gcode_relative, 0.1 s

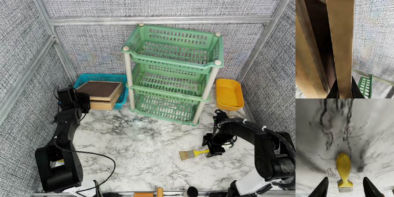R 234 -236 24, -7 32 -94, -99 -14 3, 56. L 454 391 210, 87 -7 -50, 49 -4 87, 14. Camera -127 70 893, 64 0 -77, -1 -100 -1

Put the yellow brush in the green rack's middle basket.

T1 G91 G1 X1.2 Y-5.6 Z0.2 A0.1 B-0.1 C-0.1 S56.4
T2 G91 G1 X0.0 Y0.0 Z0.0 A0.0 B0.0 C0.0 S0.0
